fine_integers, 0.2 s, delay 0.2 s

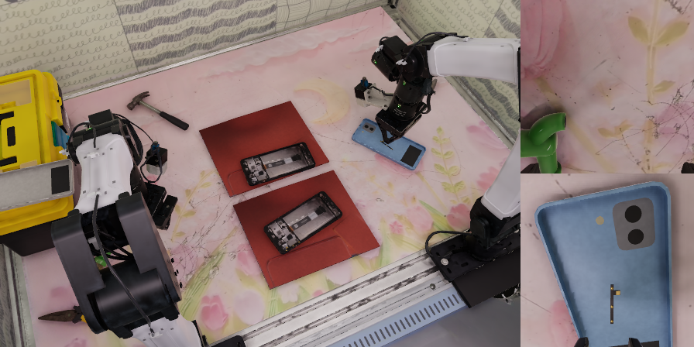R 292 -274 48, 0 -1 -100, 37 -93 1, 25. L 291 300 88, -2 0 -100, -65 -76 1, 89. Camera -122 236 837, 47 -21 -86, -40 -92 0
29222,-27408,4794,30775,5941,-67,2543,29130,30044,8782,29426,-10924,-287,8933

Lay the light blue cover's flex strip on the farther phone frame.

29045,-27604,2509,30779,5942,-100,2438,29135,30047,8768,29438,-10931,-268,9060
